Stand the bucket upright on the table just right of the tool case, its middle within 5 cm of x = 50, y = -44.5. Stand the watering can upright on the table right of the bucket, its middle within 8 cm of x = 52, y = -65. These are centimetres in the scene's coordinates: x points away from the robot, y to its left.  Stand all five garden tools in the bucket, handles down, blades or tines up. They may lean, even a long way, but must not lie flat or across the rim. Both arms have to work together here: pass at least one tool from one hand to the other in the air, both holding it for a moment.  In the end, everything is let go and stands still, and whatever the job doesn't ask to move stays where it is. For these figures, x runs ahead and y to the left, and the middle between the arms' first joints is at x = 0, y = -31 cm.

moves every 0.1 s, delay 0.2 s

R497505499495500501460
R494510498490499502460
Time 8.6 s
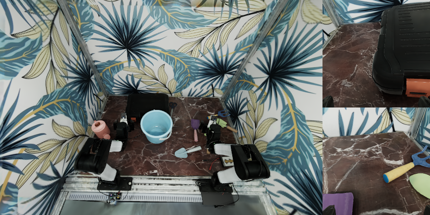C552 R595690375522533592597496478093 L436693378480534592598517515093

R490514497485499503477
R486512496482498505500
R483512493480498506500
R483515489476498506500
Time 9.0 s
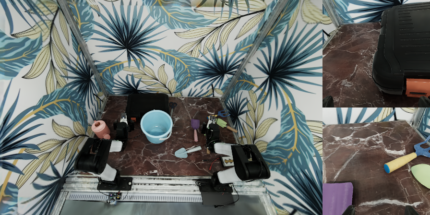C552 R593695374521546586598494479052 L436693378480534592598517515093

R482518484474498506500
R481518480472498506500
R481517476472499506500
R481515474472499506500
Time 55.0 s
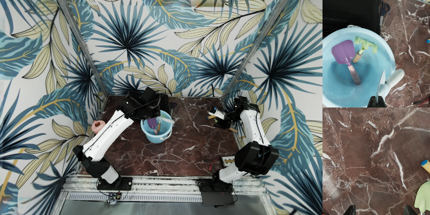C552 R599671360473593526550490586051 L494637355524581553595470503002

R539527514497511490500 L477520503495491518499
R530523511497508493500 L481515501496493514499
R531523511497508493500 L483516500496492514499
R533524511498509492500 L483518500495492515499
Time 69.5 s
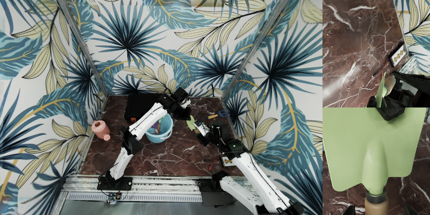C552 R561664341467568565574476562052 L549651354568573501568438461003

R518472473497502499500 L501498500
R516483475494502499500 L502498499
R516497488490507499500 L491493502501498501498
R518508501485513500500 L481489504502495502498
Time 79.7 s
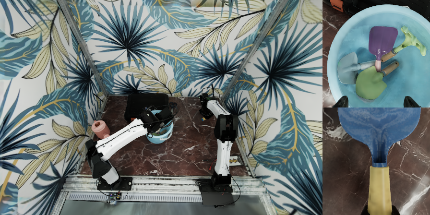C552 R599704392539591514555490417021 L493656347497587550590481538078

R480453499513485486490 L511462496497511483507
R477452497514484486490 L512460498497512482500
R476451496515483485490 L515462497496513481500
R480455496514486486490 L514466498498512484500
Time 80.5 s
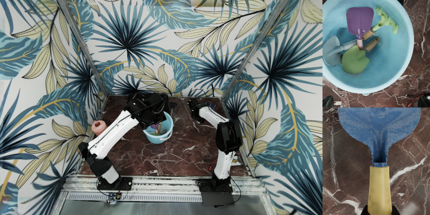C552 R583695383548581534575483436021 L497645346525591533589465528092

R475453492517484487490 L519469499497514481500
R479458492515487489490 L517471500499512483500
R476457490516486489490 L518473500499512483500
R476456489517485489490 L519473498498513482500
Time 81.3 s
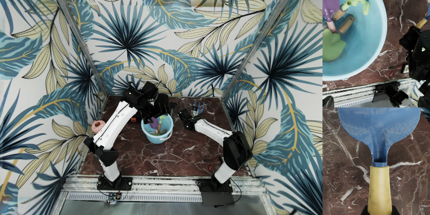C552 R566686370546566559589471463021 L504640348551585511583448520092

R478460486516487491490 L511479500503507489500
R476458485517486491490 L508479498505505492500
R480462486516488492490 L506479500506503493500
R478460483516487493490 L505480501507502493500
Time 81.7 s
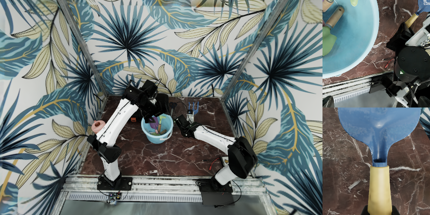C552 R559682363541558570590464478021 L506639347556583505581444518092

R478460482517486492490 L505481502507502494500
R480463484515489494490 L504482502507501494500
R479462482516488494490 L503484502506501495500
R478461480517487494490 L502489501504500497500
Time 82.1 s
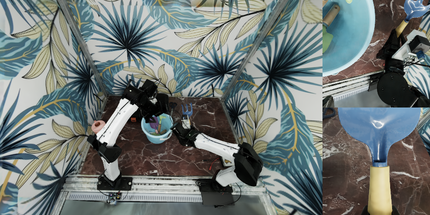C552 R551679356533550580589456490021 L507637348559581506579441515092

R482465481515489495490 L500492500503500498500
R480463479515488496490 L499494499
R480463477516488496490 L499497499
R482466479514489497490
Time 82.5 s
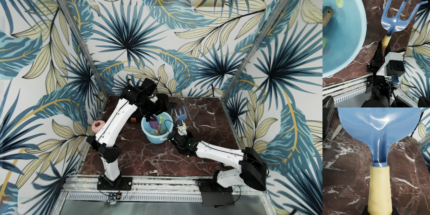C552 R545675349523542588586449502021 L507634348561579509578438513092

R484466480514490497490 L499502500
R487467483514492499490 L500503500
R487469481513492499490 L500503500
R490470484512494500490 L500503500
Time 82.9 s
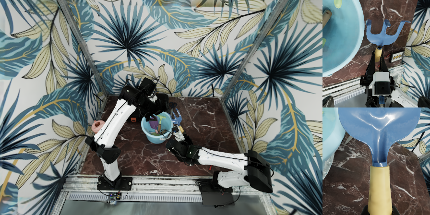C552 R539673342514536592581442510021 L507634348561579509578438513092

R492470488511496502490 L500503500
R495472490510497503490 L500503500
R495473491509498504490 L500503500
R496474492509498504490 L500503500
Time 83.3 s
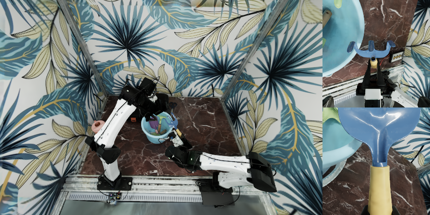C552 R535671337507531595576437515021 L507634348561579509578438513092

R496474492508498505490 L500502500
R496475492508498505490
R496475492508499505490
R498476495507500506490
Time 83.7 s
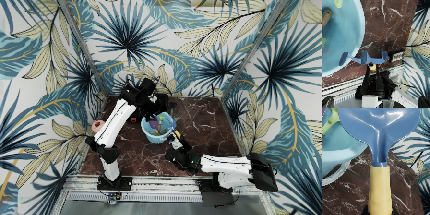C552 R534670335504529595574435517021 L507634348561579509578438513092

R500477497507501506490
R501478499506502507490
R501478499506502507490
R501478499506502508490
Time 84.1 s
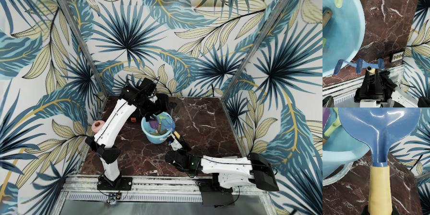C552 R533670334503528596572433517021 L507634348561579509578438513092

R501478499506502508490
R501480499505501507490
R500486499504501505490
R499493500502501502490
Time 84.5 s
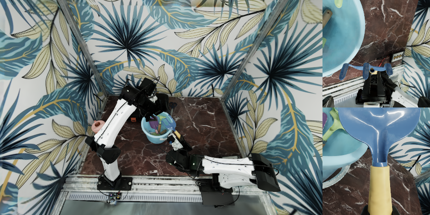C552 R534665334503524597576437514021 L507634348561579509578438513092

R498498500
hold
R498500500
R498500500
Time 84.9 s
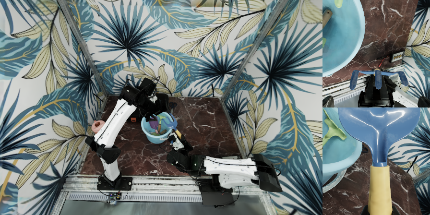C552 R534664334503523597577437512021 L507634348561579509578438513092

R498501500
R499502500
R499502500
hold
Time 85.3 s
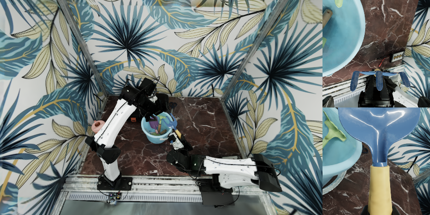C552 R533664334503523597577438512021 L507634348561579509578438513092

hold
hold
hold
L508510505502502500500
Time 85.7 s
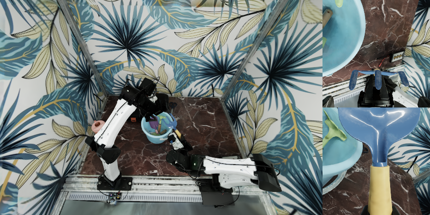C552 R533664334503523597577437512021 L507634348561579509578439513092

L517519509503504501500
L522525511504503501500
L525523509505503499500
L522519508505502498500
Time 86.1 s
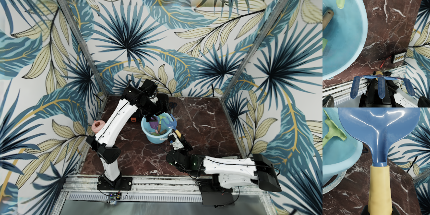C552 R533664334503523597577437512021 L510640349559580507579440512092

L518513508505501498500
L512502507505500497500
L508496505505500497500
L505496503503500498493
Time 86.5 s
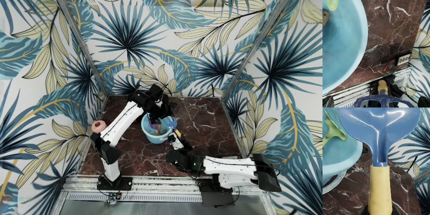C552 R533664334503523597577437512021 L514646350559580508580441511092

L504497501502500498493
L503498500
L503498500
L502498499
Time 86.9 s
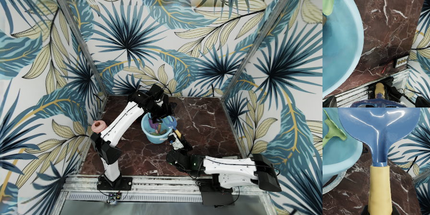C552 R533664334503523597577437512021 L515646351560580509579439510086

L502497498
L501496498501501499460
L500496498501501499460
L499496498501501500460
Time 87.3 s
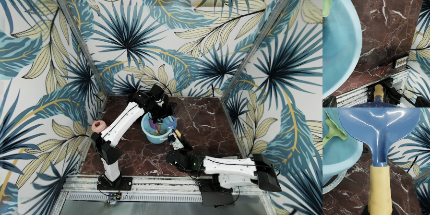C552 R533664334503523597577437512021 L516646352560579509579439510068

L499496498501500500460
L499496498501500500460
L499497498
L499497498
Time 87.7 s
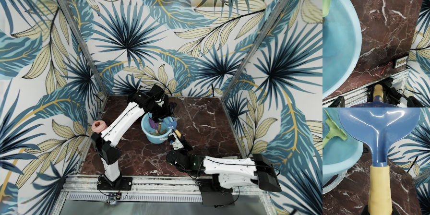C552 R533664334503523597577437513021 L516646351560579509579439510069

L499497499
L500498499
R501501500500500500532 L500498499
R501501500500500500532 L500498499
R501501500500500500526
L500501501
